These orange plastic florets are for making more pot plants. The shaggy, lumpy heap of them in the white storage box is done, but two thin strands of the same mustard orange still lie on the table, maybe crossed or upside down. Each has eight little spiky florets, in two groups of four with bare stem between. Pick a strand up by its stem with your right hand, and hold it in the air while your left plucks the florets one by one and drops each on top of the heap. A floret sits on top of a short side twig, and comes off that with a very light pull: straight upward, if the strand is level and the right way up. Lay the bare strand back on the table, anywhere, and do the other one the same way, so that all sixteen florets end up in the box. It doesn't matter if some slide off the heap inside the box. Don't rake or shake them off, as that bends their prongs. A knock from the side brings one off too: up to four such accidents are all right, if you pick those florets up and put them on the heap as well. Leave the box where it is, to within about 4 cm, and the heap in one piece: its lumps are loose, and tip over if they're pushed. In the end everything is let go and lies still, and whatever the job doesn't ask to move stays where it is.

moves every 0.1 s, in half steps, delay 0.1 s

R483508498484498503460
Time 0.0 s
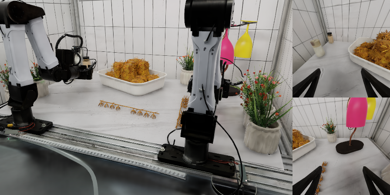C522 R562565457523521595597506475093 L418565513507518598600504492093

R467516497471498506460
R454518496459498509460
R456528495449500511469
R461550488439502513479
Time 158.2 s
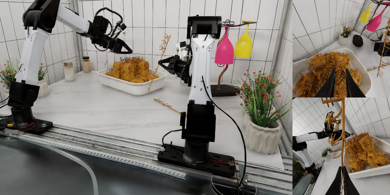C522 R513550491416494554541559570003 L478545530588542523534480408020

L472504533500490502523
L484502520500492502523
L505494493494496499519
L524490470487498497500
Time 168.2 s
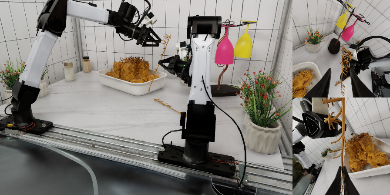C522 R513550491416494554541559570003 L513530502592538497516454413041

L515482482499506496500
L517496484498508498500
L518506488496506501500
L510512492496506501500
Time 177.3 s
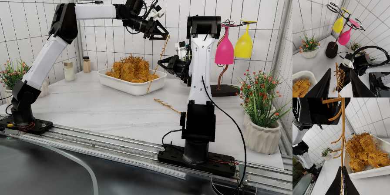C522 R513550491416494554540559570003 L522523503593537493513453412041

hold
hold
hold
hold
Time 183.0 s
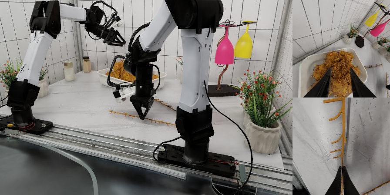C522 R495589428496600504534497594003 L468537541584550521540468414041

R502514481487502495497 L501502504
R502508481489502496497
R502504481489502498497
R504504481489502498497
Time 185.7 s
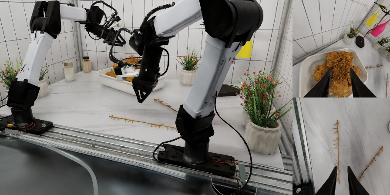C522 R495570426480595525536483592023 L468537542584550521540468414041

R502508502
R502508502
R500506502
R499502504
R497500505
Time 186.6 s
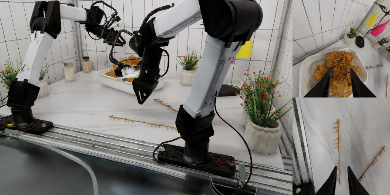C522 R495571426481595524536484592023 L468537542584550521540468414041

hold
hold
hold
hold
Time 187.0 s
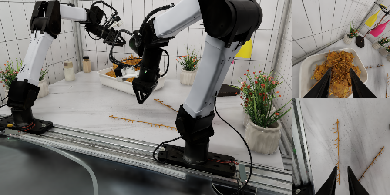C522 R495571426480595525536483592023 L468537542584550521540468414041

hold
hold
hold
hold
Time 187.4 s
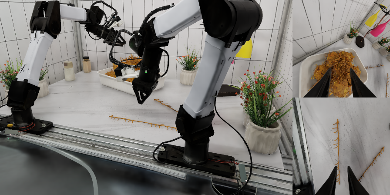C522 R495571426481595525536484592023 L468537542584550521540468414041

hold
hold
hold
hold
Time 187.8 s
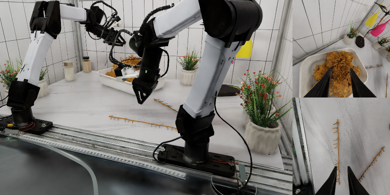C522 R495571426481595525536484592023 L468537542584550521540468414041

hold
hold
hold
hold
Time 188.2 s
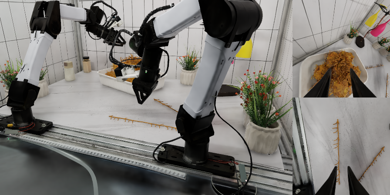C522 R495571426481595525536484592023 L468537542584550521540468414041

done
